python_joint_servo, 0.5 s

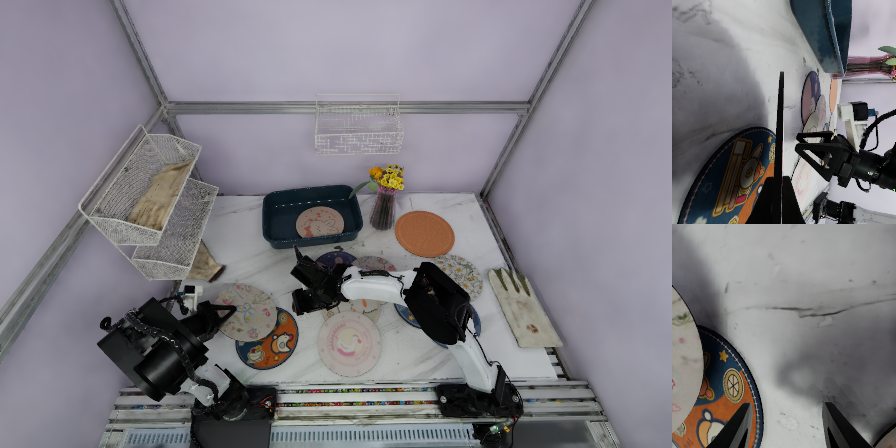R joints 58 126 91 -28 -7 39, 251 150 31, 12 44 -89, 39 -85 -36, 49. L joints 53 87 36 -58 60 30, 214 340 89, 60 -65 -47, 19 -45 87, 3. Camera -131 58 877, 64 -1 -77, -2 -100 0
right.servo_j([1.018, 2.204, 1.581, -0.481, -0.130, 0.672])
right.gripper.move(0.049)
left.servo_j([0.918, 1.524, 0.629, -1.005, 1.047, 0.525])
left.gripper.move(0.003)

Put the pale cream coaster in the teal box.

right.servo_j([0.935, 1.962, 1.387, -0.482, -0.004, 0.603])
right.gripper.move(0.041)
left.servo_j([0.917, 1.491, 0.631, -1.033, 1.077, 0.527])
left.gripper.move(0.000)
